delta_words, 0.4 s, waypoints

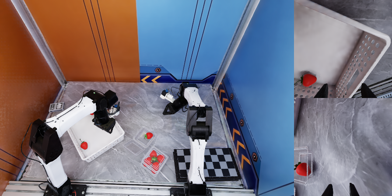R 107 840 576, -63 77 -3, 54 47 70, 23. L -222 783 428, 1 100 -8, 86 -5 -50, 45. Camera 920, -1 77 64, 100 1 0

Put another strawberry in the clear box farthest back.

R right 0 close 1 L left 127 down 7 near 13 tipnear 4 cw 21 tipleft 5 close 1
